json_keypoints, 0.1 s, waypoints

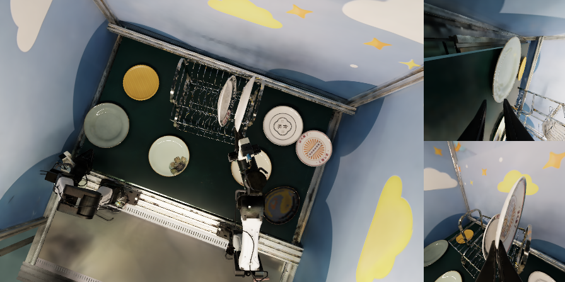R 413 -115 493, 81 58 -7, 58 -81 -1, 5. L 135 487 54, 82 1 -58, 58 -2 82, 28. Camera 292 -72 1457, 7 3 -100, 34 -94 0
{"right": {"points": [315.7, -184.5, 501.0, 406.0, -104.9, 492.8, 420.4, -125.3, 492.5]}, "left": {"points": [36.7, 485.5, 123.7, 148.5, 486.6, 73.9, 120.9, 487.5, 34.9]}}

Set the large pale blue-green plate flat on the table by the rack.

{"right": {"points": [334.5, -183.2, 487.1, 424.8, -104.9, 472.1, 436.5, -121.1, 471.2]}, "left": {"points": [38.3, 481.3, 121.0, 151.4, 480.6, 74.4, 125.5, 479.9, 35.3]}}
